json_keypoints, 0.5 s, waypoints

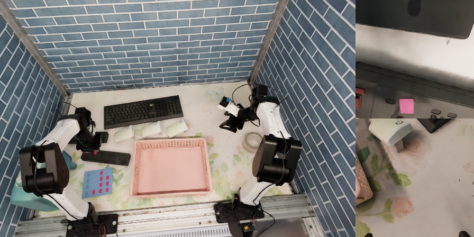R 361 -297 161, 33 58 -75, 87 -50 0, 73. L 315 324 57, -2 1 -100, 9 -100 -1, 23. Camera -119 -46 904, 57 -4 -82, -9 -100 -1
{"right": {"points": [321.8, -366.7, 250.3, 321.0, -274.1, 160.9, 401.5, -320.3, 160.6]}, "left": {"points": [317.6, 322.7, 176.8, 317.5, 302.4, 56.6, 313.5, 345.2, 57.1]}}

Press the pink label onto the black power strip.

{"right": {"points": [321.7, -366.7, 250.4, 320.9, -274.1, 161.1, 401.5, -320.2, 160.8]}, "left": {"points": [319.3, 320.8, 170.9, 318.9, 299.5, 50.8, 314.7, 343.1, 51.1]}}
